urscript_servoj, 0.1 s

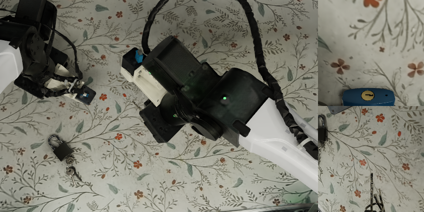R joints 43 97 79 -50 -17 10, 250 -1 138, 4 45 -89, 60 -72 -34, 1. L joints -15 118 83 -56 0 109, 361 205 16, -2 1 -100, -83 56 2, 38. Camera 164 8 760, 16 -4 -99, -9 -100 3
servoj([0.7419, 1.7017, 1.3788, -0.8772, -0.2972, 0.1663]) # right
rq_move(252) # right
servoj([-0.2647, 2.0509, 1.4458, -0.9783, 0.0002, 1.8941]) # left
rq_move(153) # left

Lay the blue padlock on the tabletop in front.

rq_move(255) # right
servoj([-0.2647, 2.0474, 1.4518, -0.9878, 0.0002, 1.8945]) # left
rq_move(255) # left
